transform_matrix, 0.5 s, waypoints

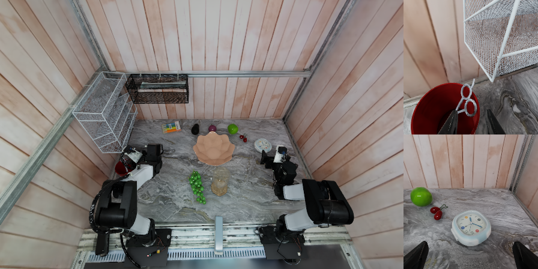R 374 -334 126, 98 -6 -16, -7 -100 -1, 94. L 335 432 144, 36 88 -32, 93 -38 1, 32. Camera -116 62 891, 63 -1 -77, -2 -100 0
right matrix: 0.160 -0.067 0.985 0.374 -0.023 -0.998 -0.064 -0.334 0.987 -0.013 -0.161 0.126; gripper: 0.094
left matrix: 0.109 0.926 0.361 0.335 0.296 -0.377 0.878 0.432 0.949 0.011 -0.315 0.144; gripper: 0.032

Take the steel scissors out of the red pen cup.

left matrix: 0.111 0.945 0.308 0.349 0.315 -0.328 0.891 0.482 0.943 -0.001 -0.334 0.129
